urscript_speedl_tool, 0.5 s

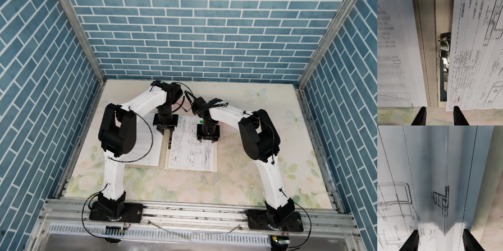R 76 889 522, -2 100 0, 100 2 -7, 49. L -105 816 521, -2 99 -13, 100 1 -6, 31. Camera 906, -1 82 57, 100 1 0

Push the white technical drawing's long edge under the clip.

speedl(in_tool([0.002, -0.004, 0.004, 0.01, 0.01, 0.01]), a=5) # right
rq_move(255) # right
speedl(in_tool([0.000, 0.000, 0.000, 0.00, 0.00, 0.00]), a=5) # left
rq_move(171) # left
